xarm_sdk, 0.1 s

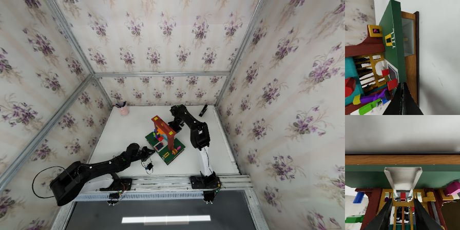R 327 -69 111, -32 37 -87, -76 -65 0, 36. L 200 66 68, 41 -74 -53, -28 45 -85, 0. Camera -128 -71 883, 65 -1 -76, -2 -100 0
right.set_servo_cartesian([326.9, -69.0, 110.8, 179.8, 29.1, -49.4])
right.set_gripper_position(360)
left.set_servo_cartesian([200.1, 66.3, 68.0, -121.9, -1.2, -150.3])
left.set_gripper_position(0)

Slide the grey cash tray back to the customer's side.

right.set_servo_cartesian([326.7, -69.1, 110.9, 179.8, 29.1, -49.4])
right.set_gripper_position(365)
left.set_servo_cartesian([209.5, 68.7, 79.6, -119.6, 0.4, -149.0])
